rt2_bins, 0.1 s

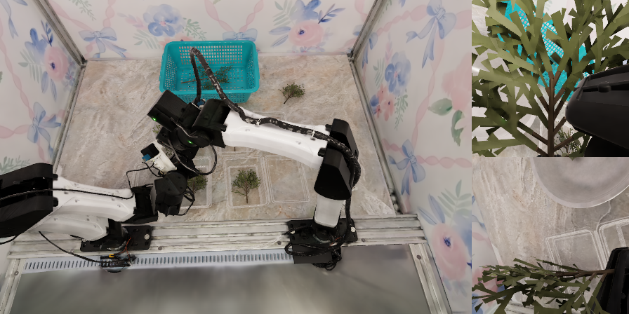R 205 122 215, 33 50 -80, -28 -75 -59, 13. L 219 95 149, 98 -14 -15, -1 -77 63, 7. Camera -169 -39 838, 46 -2 -89, -4 -100 0

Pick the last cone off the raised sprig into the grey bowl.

0 119 127 135 129 127 128 255 128 128 128 128 128 128 255
